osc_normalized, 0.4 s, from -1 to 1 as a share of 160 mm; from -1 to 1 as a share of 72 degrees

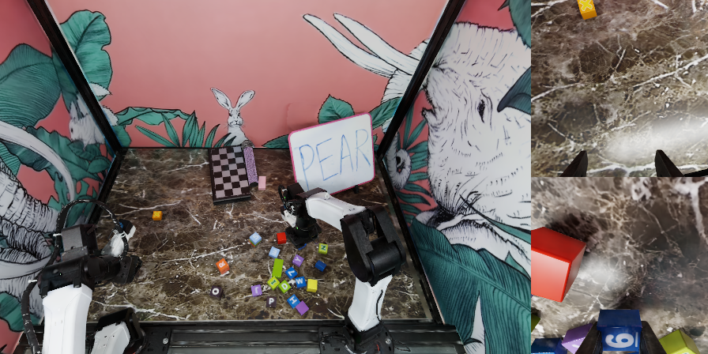R 288 -177 32, -3 -1 -100, 51 -86 0, 29. L 170 321 148, 47 -10 -88, -21 -98 -1, 54. Camera -136 -36 910, 63 -2 -78, -1 -100 2

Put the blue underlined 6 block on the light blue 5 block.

[0.065, 0.593, 0.325, 0.008, -0.006, 0.103, 0.59, 0.000, 0.000, 0.000, 0.000, 0.000, 0.000, -0.16]
